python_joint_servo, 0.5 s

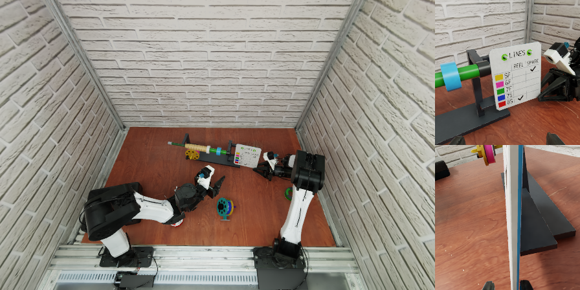R joints -17 134 78 -44 -80 -89, 405 -258 47, 27 95 -19, 93 -30 -20, 21. L joints -57 100 35 61 -18 -1, 290 -54 177, 77 -63 -7, -63 -78 0, 61. Camera -112 -58 881, 63 0 -78, 1 -100 0
right.servo_j([-0.300, 2.333, 1.363, -0.768, -1.391, -1.551])
right.gripper.move(0.021)
left.servo_j([-0.996, 1.753, 0.613, 1.069, -0.321, -0.022])
left.gripper.move(0.061)

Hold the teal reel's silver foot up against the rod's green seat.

right.servo_j([-0.352, 2.258, 1.307, -0.694, -1.392, -1.496])
right.gripper.move(0.022)
left.gripper.move(0.060)
